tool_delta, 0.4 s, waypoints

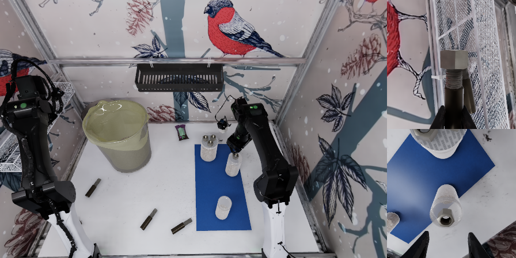R 191 699 516, -2 99 12, 70 -7 71, 49. L -586 513 522, -69 58 43, 60 79 -11, 20. Camera 894, 0 75 67, 100 0 0

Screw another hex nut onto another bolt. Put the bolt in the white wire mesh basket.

R497499499501499501501 L497491494504499499480
